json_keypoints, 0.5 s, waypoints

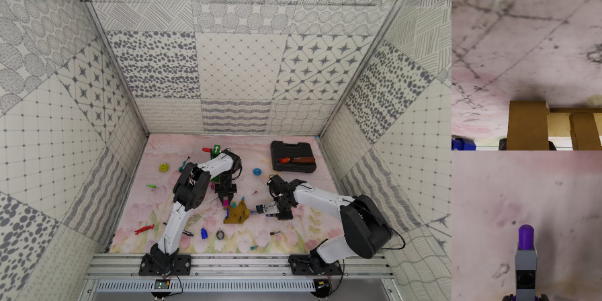R 196 -190 33, -3 -2 -100, 100 3 -3, 15. L 253 61 40, -50 -1 -87, 2 -100 0, 24. Camera -116 76 888, 64 -1 -77, 0 -100 2
{"right": {"points": [199.7, -186.9, 153.0, 178.4, -190.3, 33.6, 213.6, -189.4, 32.5]}, "left": {"points": [312.5, 62.8, 144.0, 252.9, 39.4, 40.2, 252.1, 83.5, 40.1]}}

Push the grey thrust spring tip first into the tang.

{"right": {"points": [210.5, -164.4, 150.5, 201.2, -165.3, 30.4, 221.2, -165.1, 30.5]}, "left": {"points": [312.5, 62.8, 144.1, 252.7, 51.5, 40.2, 252.3, 71.5, 40.2]}}
